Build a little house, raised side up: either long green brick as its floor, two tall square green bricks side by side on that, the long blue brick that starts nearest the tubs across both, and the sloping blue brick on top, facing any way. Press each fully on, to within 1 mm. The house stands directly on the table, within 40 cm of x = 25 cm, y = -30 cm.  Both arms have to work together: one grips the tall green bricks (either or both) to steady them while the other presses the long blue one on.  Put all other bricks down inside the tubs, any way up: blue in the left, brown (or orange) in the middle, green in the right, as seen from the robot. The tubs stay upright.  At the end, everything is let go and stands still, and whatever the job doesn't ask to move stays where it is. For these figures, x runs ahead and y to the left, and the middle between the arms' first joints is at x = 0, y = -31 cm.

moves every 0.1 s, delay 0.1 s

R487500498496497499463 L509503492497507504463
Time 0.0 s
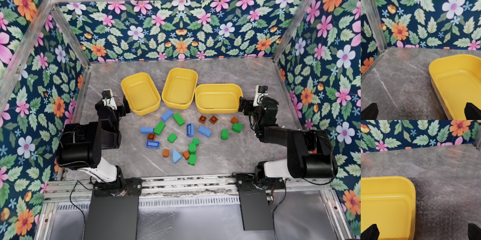C562 R581698386497538592600509500093 L417692385483519597599504516093

R473500497493494498463 L518505484494513508463
R461499495491493497481 L526506476493517510481
R457493498493494496500 L532504474494519511500
R463492498494496496500 L531507475494518510500
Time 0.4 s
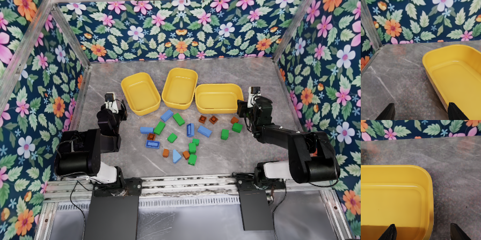C562 R572700384490545589600507507056 L421693380490523597599510508056

R465495497493498497500 L533512475492518510500
R465495496493499497500 L534513474492518510500
R466493497494499498500 L532512475492517509500
R466494498493499498500 L532513473492518510500
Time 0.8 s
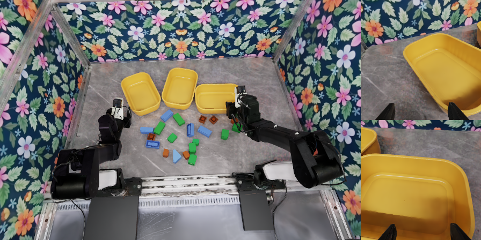C562 R558700382485552584599503515056 L430695372504528596598519491056

R466497497492499497500 L531515472491518510500
R469499498492499497500 L528516473491517509500
R467501496491498497500 L529518472489517510500
R466501496490498496500 L530520470488518511500
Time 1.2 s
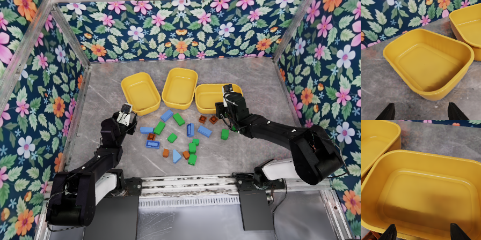C562 R545699380482559579598501521056 L439696365516533593593527475056

R470499497492499497500 L526518473489516509500
R468499496492498497500 L525518473489517510500
R468500495491498496500 L526519471488518511500
R474500496492498497500 L523513476491516509500
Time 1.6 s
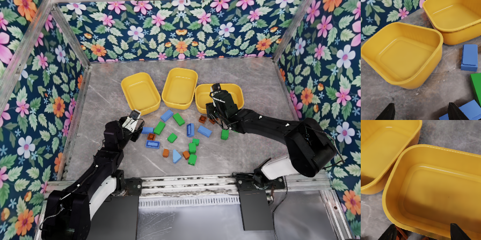C562 R534699378480566573596500526056 L447700357526544586585532458056

R470500495491497496500 L524508476492517510500
R469501494490496496500 L526505476492518510500
R474500495492497496500 L522500483494515508500
R473500494491496496500 L520501482494515509500
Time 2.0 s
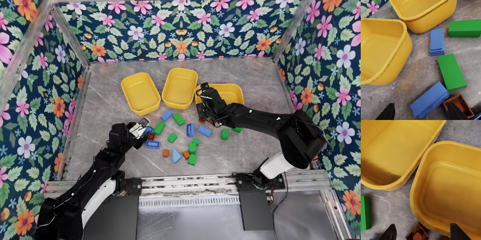C562 R523699377478572566595499532056 L455704350536554576572535440056

R472502493489496496500 L521502480493516510500
R464502493488494495500 L526501476493520511500
R461503490487492496500 L525502475492521512500
R465507488486491495500 L521504476491520513500
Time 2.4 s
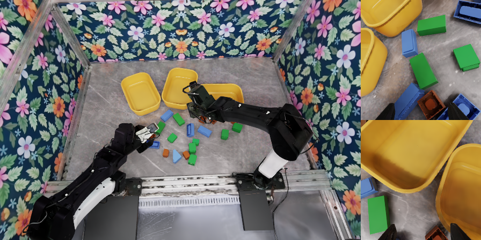C562 R512699376478578559593498538056 L463705343544563564556536426056

R468509487485491495500 L520505476491521514500
R471513488484491494500 L520504477491521514500
R473516487484491494500 L520503478491522513500
R478520487484490494500 L518502479491522513500
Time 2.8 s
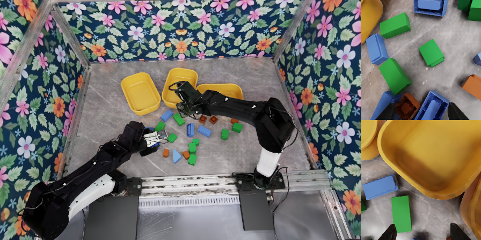C562 R501701375476585547589499545056 L470708336547575547534534412056

R484522486485490494500 L516501480492521511500
R491517487488492495500 L512500484493517508500
R495515489490493495500 L511498485494516506500
R496513491492493496500 L510498486494515506500
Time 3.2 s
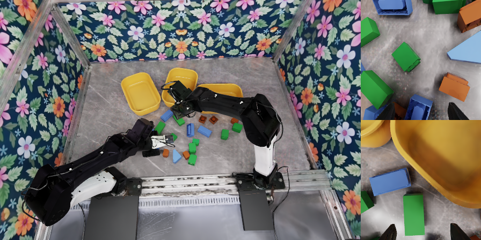C562 R496707373478591535586501551056 L474710332543584532513529405056

R495512493492494497500 L511498485493515506500
R497511494493495497500 L509498487494512504500
R498510495494496497500 L508498488494511504500
R500509496496497497500 L508498488494512504500
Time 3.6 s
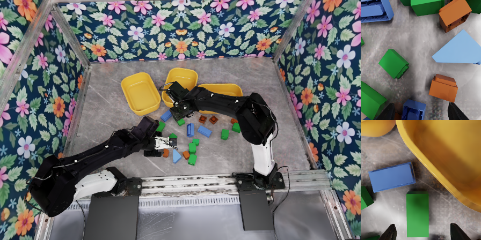C562 R495710372479593530584502554056 L476711330541588523500525403056

R500509496496498497500 L509497488493513505500
R500510497496498497500 L509497487493513505500
R500508497496499497500 L506497488494510504500
R500505497497499498500 L503497489495507502500
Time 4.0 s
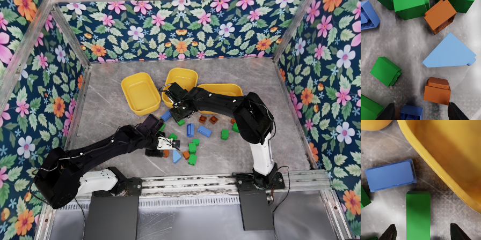C562 R495713372480594528583501555056 L478711328538591515489521403056

R500502497498499499500 L501497491496504501500
R500501498 L502497493496503500500
R500501498 L503496494496503499500
R500501498 L503496494497502499500
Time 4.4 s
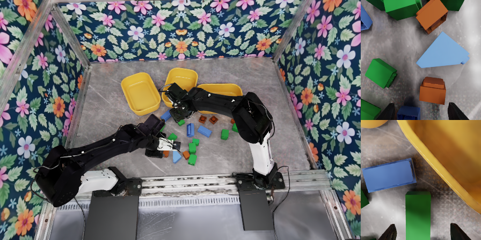C562 R495713372481594527583501555056 L478712327536592513486519403056

R501501498 L503496495497502499500
L501498496
L501499498
hold
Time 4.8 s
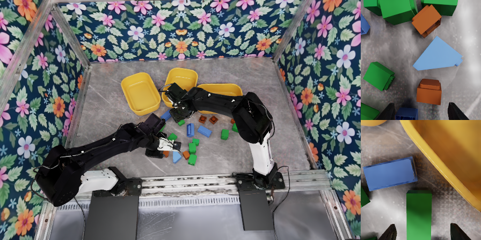C562 R495713371481595526583501556056 L479710326537592510484517403056

hold
hold
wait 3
R498507501499500499500 L500507500499500502500
R496513501498500498500 L501514499497501504500
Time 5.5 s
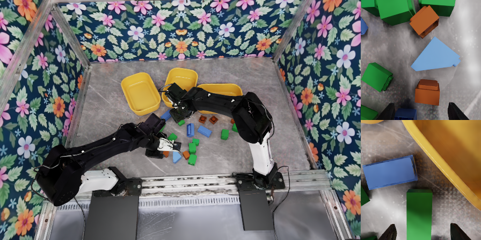C562 R495714371481595526583501556056 L479711325537592508484515403056

R496519501497500498500 L501519498495501505500
R499520500496500497500 L503518499496502505500
R500513499 L503511501498502502500
R499508501 L504508502499502502500
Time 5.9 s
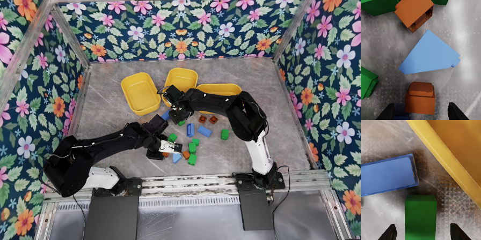C562 R495720371484596522583500556056 L478717324531595502482507402056

R499506501499501500500 L504507502499502502500
R499507501 L504509502498501502500
R498507501499501499500 L502507501
R498504500 L502507500498501502500
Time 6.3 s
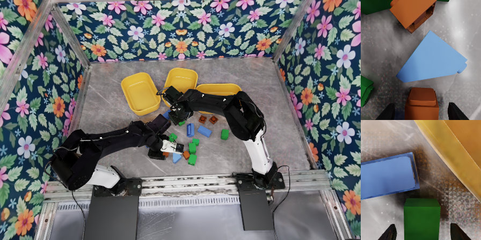C562 R494722371485597521583500556056 L479719325529596499481505402056

R499501501 L502507500498502502500
L502509500498502503500
L501508499498502502500
L500504498
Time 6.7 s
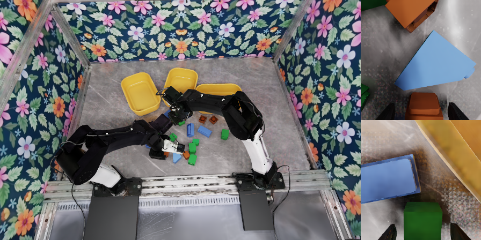C562 R494723372485597521583500556056 L479722325526596496480501402056

L501502499
hold
hold
hold
hold
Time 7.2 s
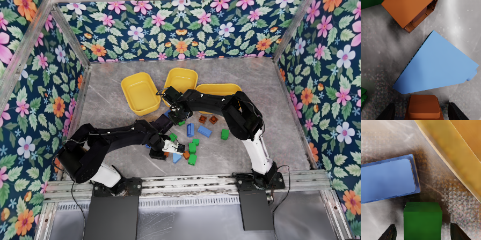C562 R494723372486597521583500556056 L480722325526597495479501402056

hold
hold
hold
R500500500500499500460 L499501499500500500460
R500500500500499500460 L499500499500500500460
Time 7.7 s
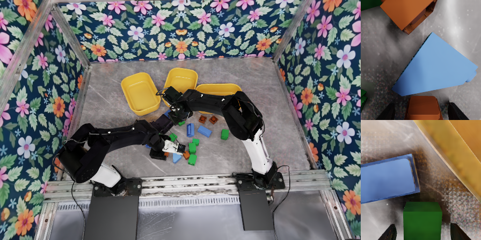C562 R494723372486597521583500556047 L480722325526596495479501402047

R500500499500499500463 L499500499500500500463
R500500499500500500470 L498501499500500501471
R500500500500500500470 L499501499500500501472
R500500500500500500470 L498501499500500501472
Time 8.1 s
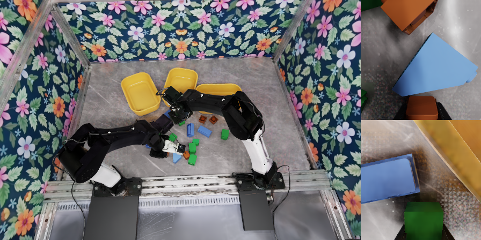C562 R494723372486597521583500556031 L480722325526596495478501402029

R500487500502499502490 L498501499
R500475500504499504490 L498500500
R501460500505499505490 L498500500
R501447501507499505490 L498501500
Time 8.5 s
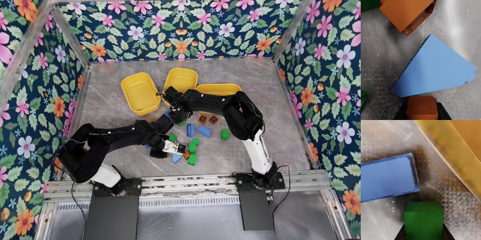C562 R494722371485597521583501556031 L480722325526596495478501402029

R500444502507499505490
R507446507506500504490
R512448512506500502490
R516449514506500501490
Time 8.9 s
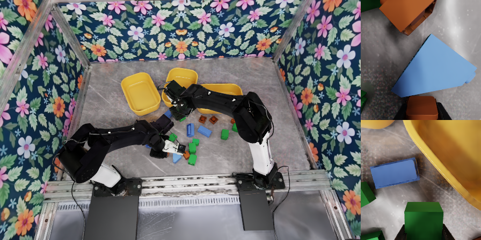C562 R495709371481595524583502556031 L480722325526596495478501402029

R525456521507500501490 L500490505503498497490
R532463525507500501490 L501479509507497493490
R528472522506499501490 L502476511508497492490
R526481520506498500490 L505475521507494492490
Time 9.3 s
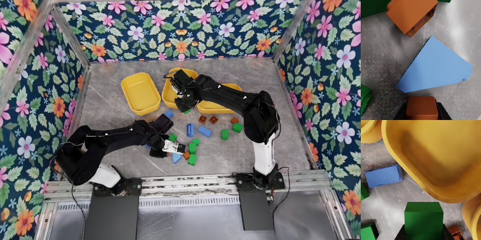C562 R502700378481594528584500554031 L481719326529596499479505402029

R523487517506497500490 L507480530503490495490
R524490517506497500490 L510479538502488495490
R523490519507498501490 L516477545502486494490
R524488523508498502490 L516479546501485494490
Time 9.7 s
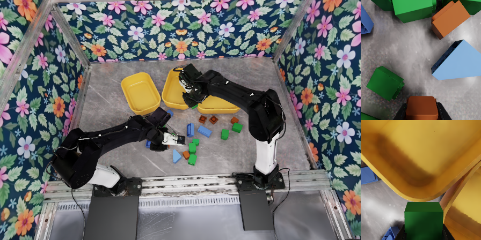C562 R511699383484594530584497554031 L482714334533594506487510401029

R522488523509498503490 L515482545499484495490
R520488522509497503490 L515482545498483494490
R519488522509497503490 L515482546498483494490
R517487521509497503490 L515482543498483494490
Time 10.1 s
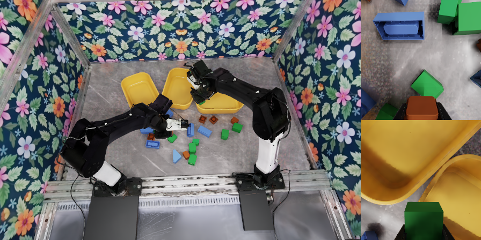C562 R520700390485593533584495553031 L486709348535593511502511401029

R517488521509498503490 L515482543498483493490
R518488521509498503490 L515482543498482493490
R515488520509498503490 L513483540498483493490
R516490520509498503490 L514483541499482493490
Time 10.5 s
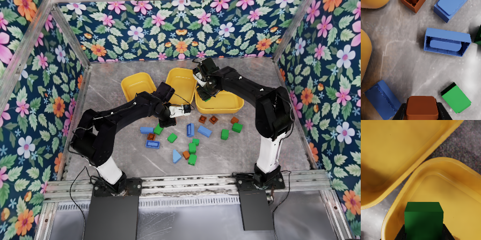C562 R526701394485592536584493553031 L489706359536592515516510402030

R516491521509497503490 L514482542498481493490
R513491518509497503490 L512484539499483494490
R512494519509498503490 L511483542499481494490
R510498518510498503490 L510484543499480494490
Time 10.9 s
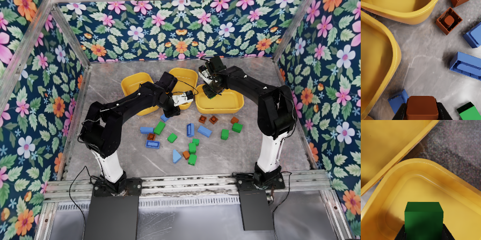C562 R533703400485591539585491553032 L494701372538590520533507406030

R506497516509498503490 L508486538499482495490
R504503514509498503490 L507486540500480495490
R500506513510498503490 L507485542499478495490
R498505510509498502490 L505487536500482495490
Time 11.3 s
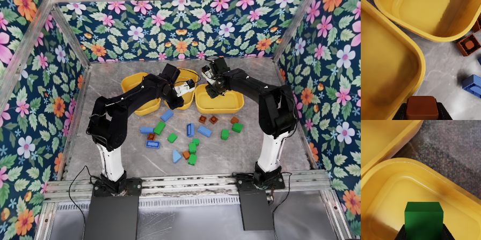C562 R537706402484589542585490552032 L497698382538589524548503412030

R497507510509498502490 L505488539500480495490
R496507512510499502490 L504490540500478495490
R497512511508499502490 L508494547500475494490
R497515510505500501490 L508499548500474494490
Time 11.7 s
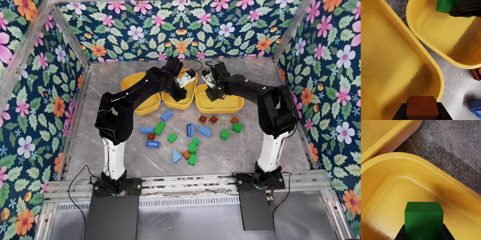C562 R537711402483588545584489553032 L500696392537588529563499422030

R497515511503500500490 L504511539500473494490
R497519509 L501519532500472493490
R498514507 L498523523501472493490
R499507507 L499525519502472492490
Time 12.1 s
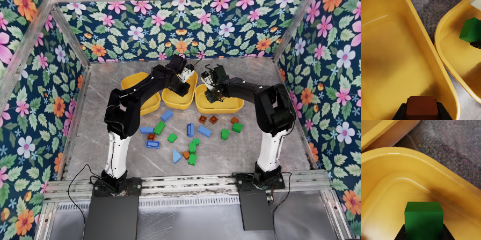C562 R537715403483587545584489553032 L501700400533588533577495436030

R499502507 L500526517502472492490
R499502506 L502523517503473492490
R499502505 L505513516504479493490
R500502505 L506509514505484494490
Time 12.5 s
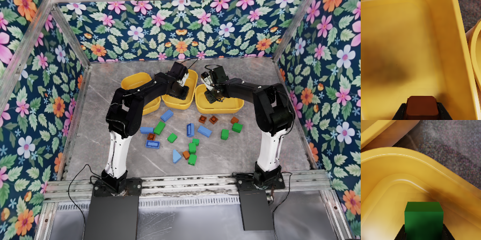C562 R536716404483587546584489553032 L500711401527588538591489460030

R500503504 L505507514505487495490
R500503502 L503509513504488496490
R500502501 L502509511503491497490
L502509510503493499490
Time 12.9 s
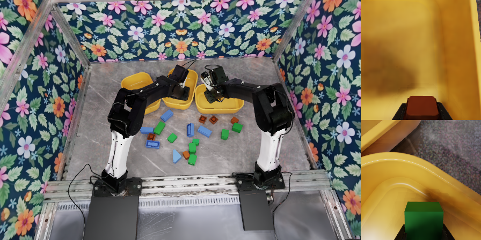C562 R536717405482586547584488553032 L500714403526587542595486471030

L502508509503495499490
L502508509503497500490
L503508508503497500490
L502506508503498500490
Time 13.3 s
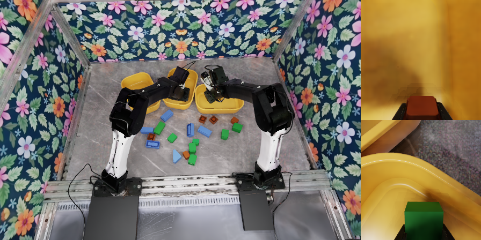C562 R536717405483586548584488553032 L500716403524588542595486474030

L503502509504498499490
L503499509504498499490
L503498509504498499490
L503499509504498499490
L503499509504498499490
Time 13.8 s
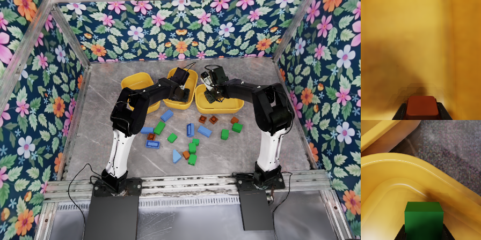C562 R536717405483586548584488553032 L500718403523588541596487474030

L503498508504498499490
L502498506503499499490
L502497504
L501498502
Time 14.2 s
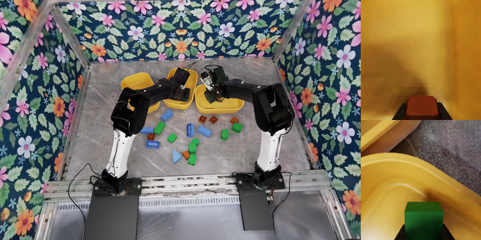C562 R536717405483586548584488553032 L501718404523587544596487475030

hold
hold
hold
R500500499499500499515 L500499500500500500518
R500500499499500499515 L500499500500500500518
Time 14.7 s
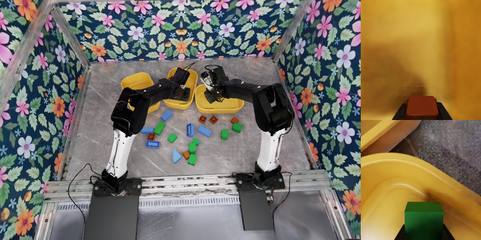C562 R536717405483586548584488553032 L501718405524586545596487475031

R500489499501500500514 L500487500502500499516
R501478500504500502500 L500475499504500498500
R503460497504505503500 L500457493504507499500
R506443494504511505500 L501439486505513500500
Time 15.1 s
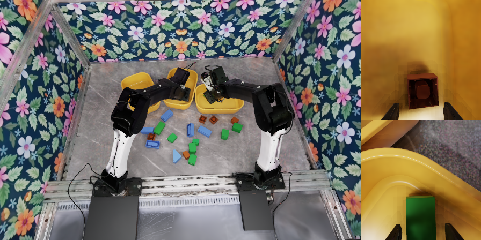C562 R536718404483587547584488553045 L501718405523586545596487475047

R513437483503518507500 L503434471505520502500
R520439476501523508500 L505438459504525503500
R525456470499526508500 L507458449502528505500
R529476464496527508500 L505480442500530507500
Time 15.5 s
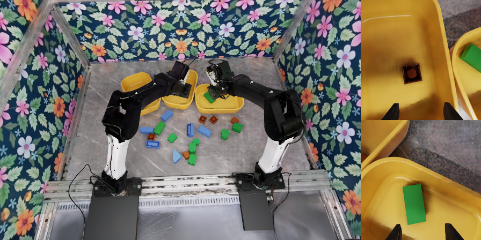C562 R539704401485585551590490542045 L501702401528584547592490463047

R523493470495521505500 L501495456498522507500
R523499470495521505500 L500498458499523506500
R524497472497523506500 L501494458500524505500
R527495468497526507500 L502492451501527505500
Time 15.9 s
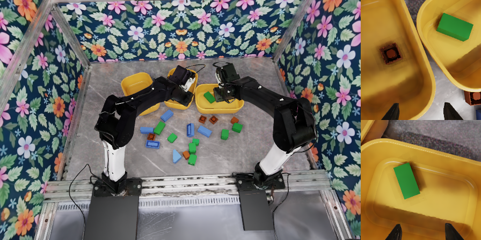C562 R547700391493587548598497521045 L503700387531587538581497441047

R528492469498528508500 L505488450502529505500
R527493471498529508500 L505489452502530505500
R527497471497529508500 L503493454501530505500
R525501472497529507500 L501497456501530506500
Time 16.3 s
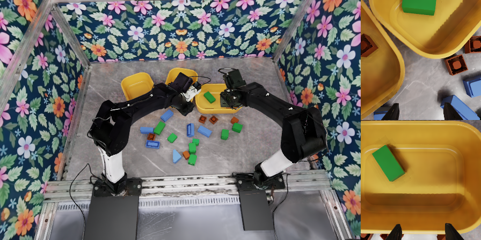C562 R554700382499589546600503497045 L506700374535588531563503422047

R524504473497529507500 L500500456500530506500
R522507475497530507500 L500503459500531506500
R521509477497530507500 L500506461500531506500
R518512482497530507500 L499510467500530506500
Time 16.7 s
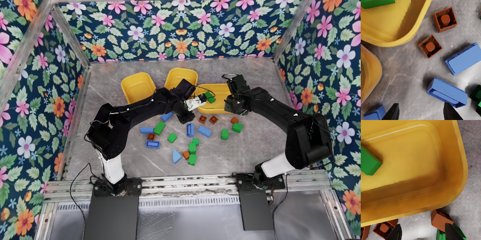C562 R560703374505591541595508471045 L507702364535591522539507408047

R515513486497528507500 L498511471500529505500
R511508491499522505500 L498508478499523503500
R508509493498518503500 L497510482498518503500
R507511494497515502500 L497513484497515503500
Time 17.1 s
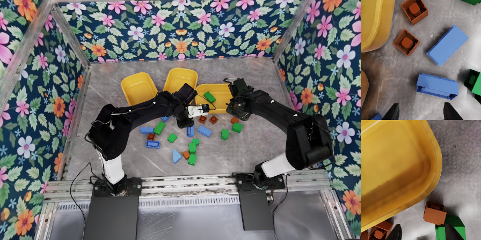C562 R564706371508593536586513450045 L508705359535592517517511402047

R507513495496513501500 L497516484495513504500
R506512495496510500500 L497516485495511504500
R506510495497508499500 L497515486494508503500
R505509496497506498500 L497512487494506502500
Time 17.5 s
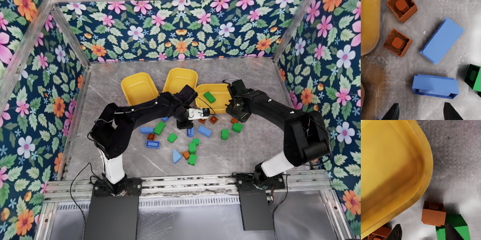C562 R564709370509594532580512441045 L508708358533593514507512401047

R505510496496505498500 L497512488494505502500
R505511497496504498500 L497514488493504502500
R505507498497503498500 L498511488493504502500
R504503499499502498500 L498507489494503501500
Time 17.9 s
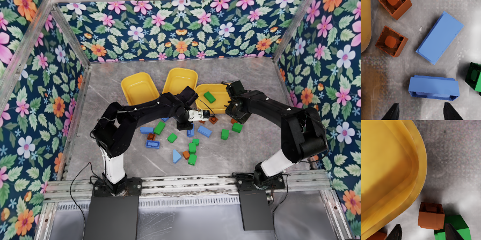C562 R564713369511595529578510439045 L508711357531594511504511401047

R504500499 L498503489495503500500
R504499499 L499501490495503500500
R504499499 L499501490495503500500
R504499499 L499501490495503500500
